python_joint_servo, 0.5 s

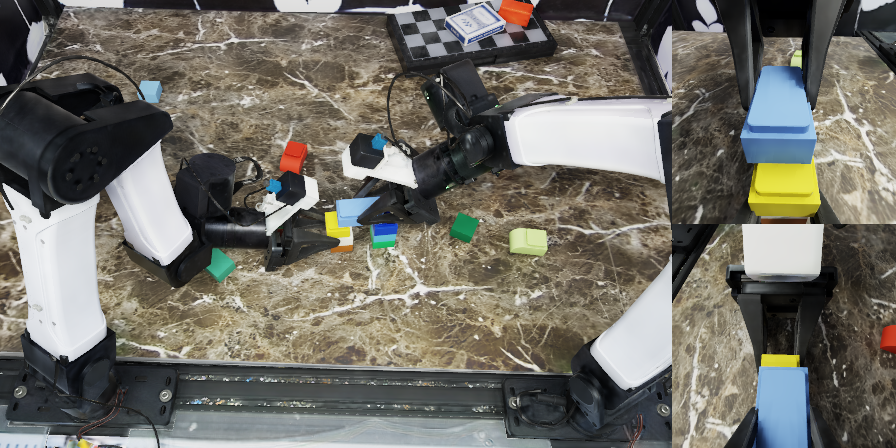R joints 31 95 52 -22 -46 -58, 237 -29 87, -10 77 -63, 99 13 0, 31. L joints -31 115 20 70 48 20, 228 22 37, 14 -95 -27, -99 -14 0, 31. Camera -152 -1 689, 52 2 -86, 3 -100 0
right.servo_j([0.536, 1.653, 0.904, -0.392, -0.797, -1.008])
right.gripper.move(0.031)
left.servo_j([-0.538, 2.002, 0.357, 1.222, 0.845, 0.342])
left.gripper.move(0.031)

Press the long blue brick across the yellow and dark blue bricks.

right.servo_j([0.527, 1.655, 0.906, -0.413, -0.798, -1.019])
right.gripper.move(0.000)
left.servo_j([-0.540, 2.003, 0.361, 1.218, 0.844, 0.341])
left.gripper.move(0.000)
